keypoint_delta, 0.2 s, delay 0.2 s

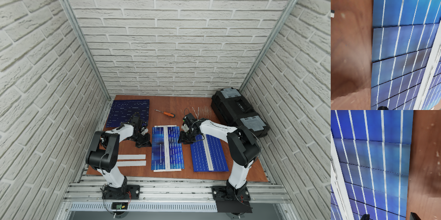R 115 832 407, -41 91 -3, 91 41 2, 40. L -99 840 391, 54 84 -3, 84 -53 12, 0. Camera 878, 0 77 64, 100 0 0

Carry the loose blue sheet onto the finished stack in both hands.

R500500500496498500504502501 L501496503515487507517490510
